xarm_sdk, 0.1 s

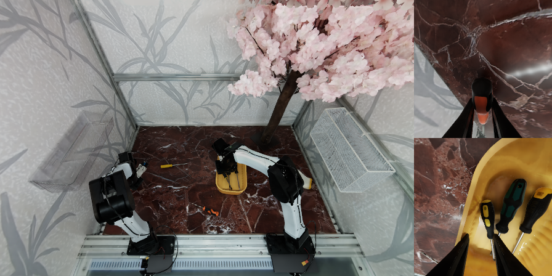R 346 -27 58, 14 12 -98, 21 -97 -9, 39. L 283 465 27, 12 27 -95, -42 -86 -30, 29. Camera -115 59 900, 64 0 -77, 0 -100 0
right.set_servo_cartesian([346.0, -26.6, 58.2, -174.6, -9.1, 11.0])
right.set_gripper_position(352)
left.set_servo_cartesian([282.8, 465.1, 27.2, -162.7, 0.7, -25.7])
left.set_gripper_position(256)

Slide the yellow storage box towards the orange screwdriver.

right.set_servo_cartesian([344.0, 11.0, 58.2, -174.3, -9.4, 10.3])
right.set_gripper_position(356)
left.set_servo_cartesian([282.8, 448.5, 59.7, -161.7, -0.4, -25.4])
left.set_gripper_position(0)
